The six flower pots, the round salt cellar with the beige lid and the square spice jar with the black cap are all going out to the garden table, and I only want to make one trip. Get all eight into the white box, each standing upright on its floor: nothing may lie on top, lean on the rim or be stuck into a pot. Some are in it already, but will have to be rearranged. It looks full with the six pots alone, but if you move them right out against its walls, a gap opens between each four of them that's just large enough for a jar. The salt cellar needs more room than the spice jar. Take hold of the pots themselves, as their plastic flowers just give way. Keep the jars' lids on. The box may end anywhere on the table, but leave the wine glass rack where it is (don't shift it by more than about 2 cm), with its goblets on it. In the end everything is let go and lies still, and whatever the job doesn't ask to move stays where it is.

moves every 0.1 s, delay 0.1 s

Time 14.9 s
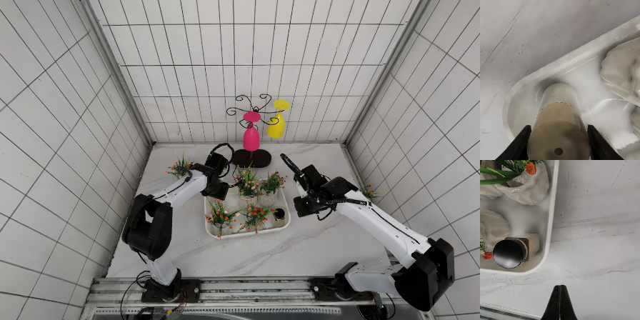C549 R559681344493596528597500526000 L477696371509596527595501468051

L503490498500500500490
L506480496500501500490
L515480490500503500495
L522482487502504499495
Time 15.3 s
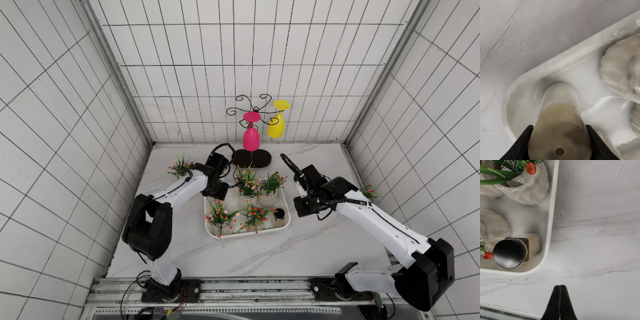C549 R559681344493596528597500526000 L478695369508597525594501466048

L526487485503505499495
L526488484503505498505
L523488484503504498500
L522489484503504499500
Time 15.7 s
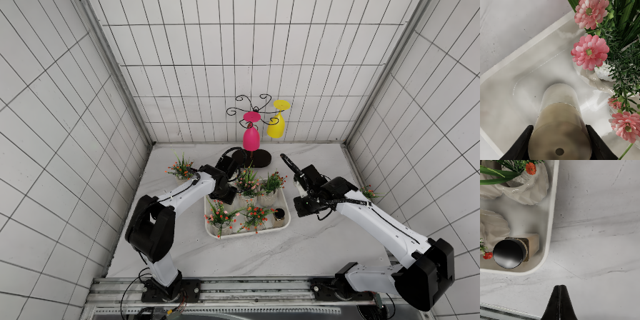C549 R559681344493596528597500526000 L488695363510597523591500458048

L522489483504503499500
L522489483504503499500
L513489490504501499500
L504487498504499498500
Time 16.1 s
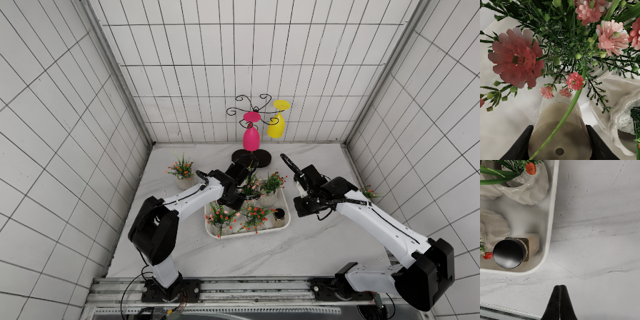C549 R559681344493596528597500526000 L495696357512597522588500452048

L498487503505497498500
L496487504505497498500
L496487504505497498500
L497486505505497498500
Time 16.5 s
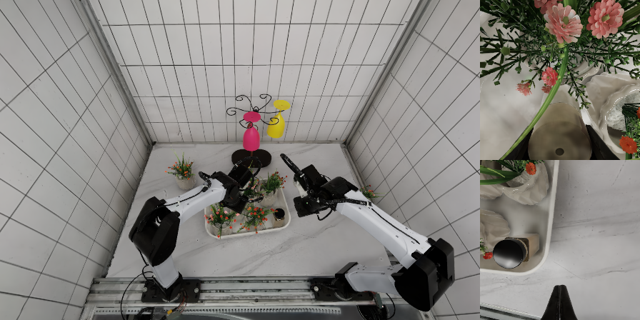C549 R559681344493596528597500526000 L496696356512597521587500451048

L498487505504498498500
L499490504503498499500
L499495503
L500497502
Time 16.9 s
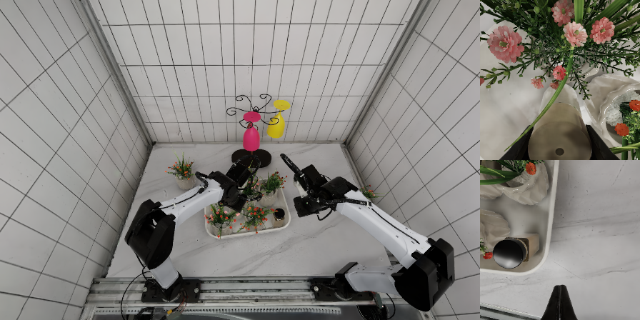C549 R559681344493596528597500526000 L496693357512596525588501453048

L501498502
L501498502
L501498501
L502498501
L502498501
L501498501
hold
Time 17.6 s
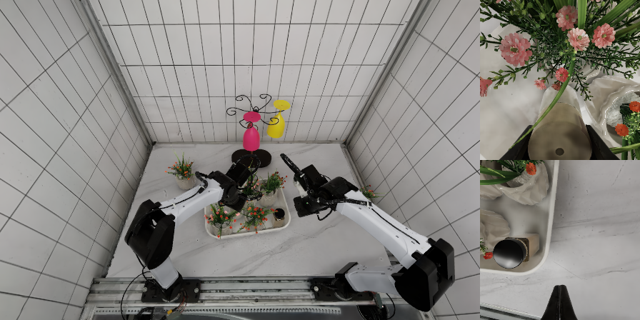C549 R559681344493596528597500526000 L496692357513596526588501453048

hold
hold
L500504499500501500490
L500507499
L500510499
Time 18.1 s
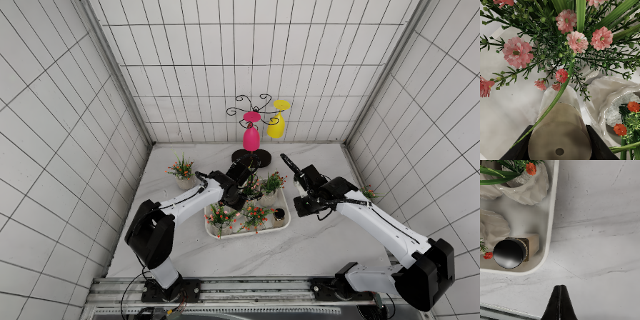C549 R559681344493596528597500526000 L496692357513596526588501453048

L499513499
L498516498
L498517497
L499515498
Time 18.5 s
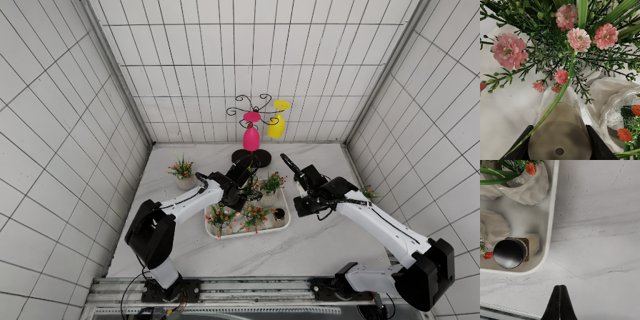C549 R559681344493596528597500526000 L496694357513596526588501453048

L499515499
L499516499
L499518499
L499519499
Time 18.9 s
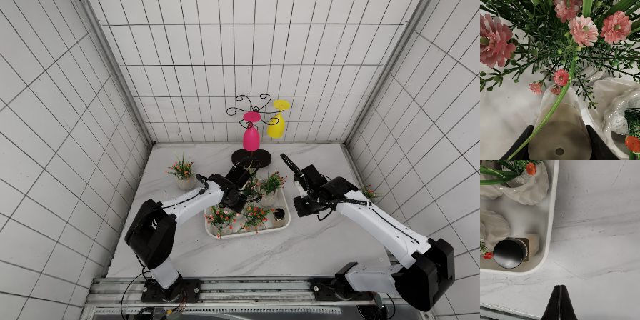C549 R559681344493596528597500526000 L496696357513596526588501453048

L499519499
L498522498
L500500500500500500490
hold
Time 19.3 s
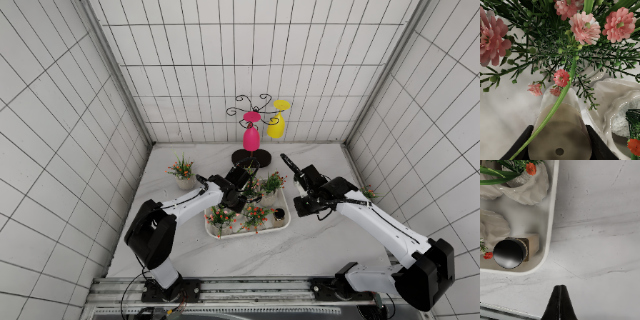C549 R559681344493596528597500526000 L496696357514595527588500453048

hold
hold
L500502500
L500502500
R500500500500500500505 L500502500500500500517
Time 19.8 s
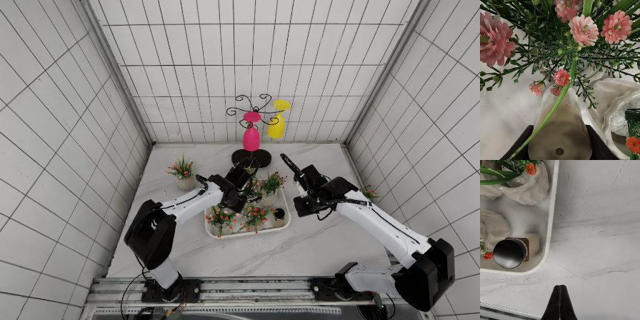C549 R559681344493596528597500526000 L496696357514595527588501453048

L500502500500500500517
L500503500500500500512
L499504499
L498504498
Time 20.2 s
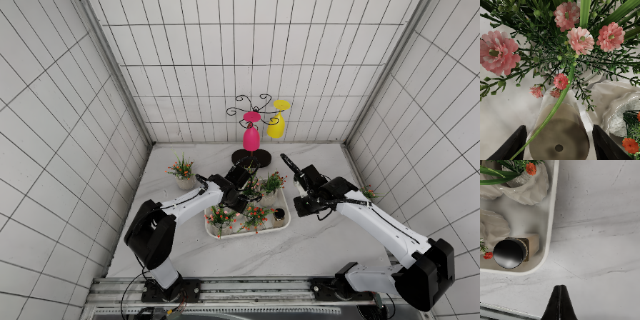C549 R559681344493596528597500526000 L496695358515595528588500453063

L498504497
L495490493
L493475488
R483503501499502500500 L481460492498499502500
R466506501498503500500 L470449499498499503500
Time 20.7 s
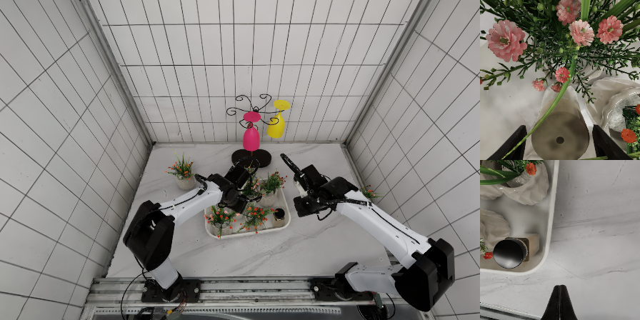C549 R558681344492596528597500526000 L495691357514595528589501454063

R444511503496505499500 L450461516495498506500
R434517505495508498500 L434480527490498509500
R430519507495511497500 L426498532486499511500
R430519507496513497500 L429510534484502512500
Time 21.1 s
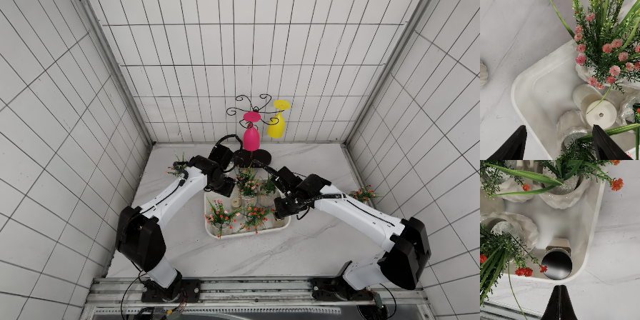C549 R538684344492597523596502527000 L479677368509595531593504462063

R437523507496514497500 L434517533483504511500
R444529506496513496500 L437518533484505509500
R469540503497511495500 L437522534485504508500
R489549502498508495500 L437526534485504508500
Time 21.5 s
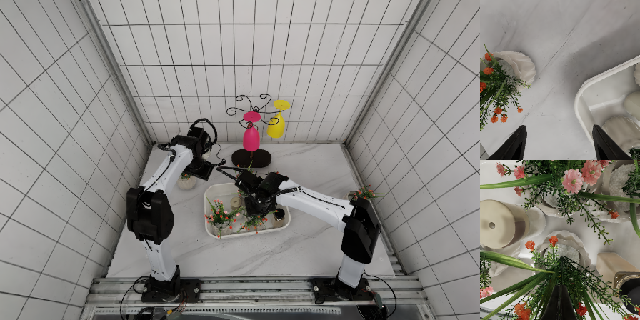C549 R514689346492598520598504520000 L456679385497598521594510467063

R498545501500506495500 L438530534485503508500
R494539502501505496500 L437532534485503509500
R488529501501503496500 L445529527488503508500
R486521500501502497500 L454526519490502507500
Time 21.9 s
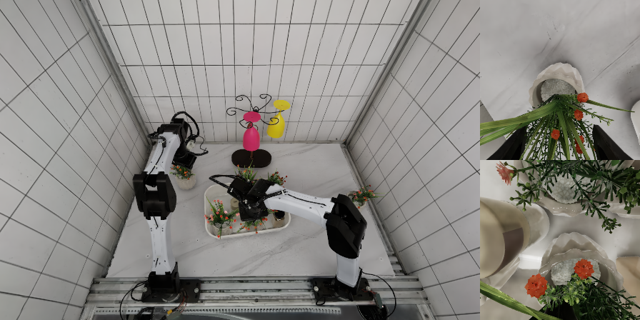C549 R510699345495598518599503515000 L434686402489598514594515470063

R488513502501502497500 L475518502491503505500
R488509502501502497500 L491512494492504502500
R494510501500501497500 L501509489492504501500
R499512500500501496500 L504508491493504500500
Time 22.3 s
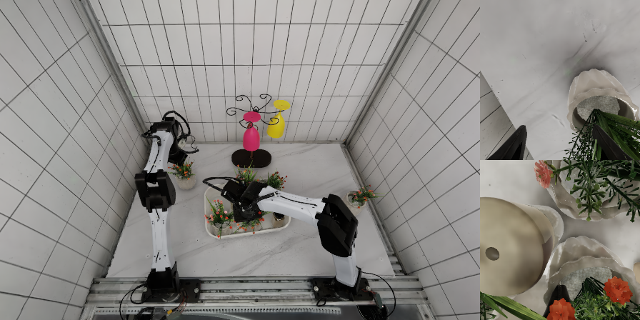C549 R505701345494598519599503515000 L424690407484598511594519470063

R504512501500501495500 L504508493494503500500
R504512501500501495500 L504510494494503499500
R511509502500501496500 L504511494495502499500
R518507503500501496500 L504509496496502499500
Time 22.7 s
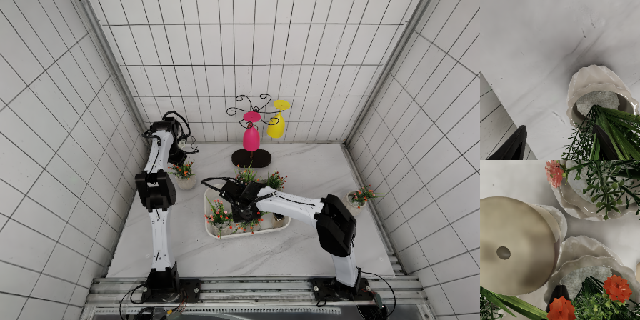C549 R504701345494598520599503514000 L423691406484598508593518468063

R521491503500501496500 L503505497
R521473503500501496500 L503503498
R518458504 L502503499
R515450505 L501503499
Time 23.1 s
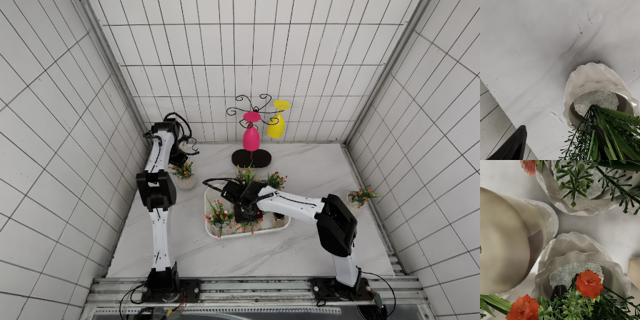C549 R507699345497598518599501514000 L424691406484598507592518466063

R514464503 L501503499
R515481501500499497500 L500502499
R515495500499499496500
R513498501499499496500
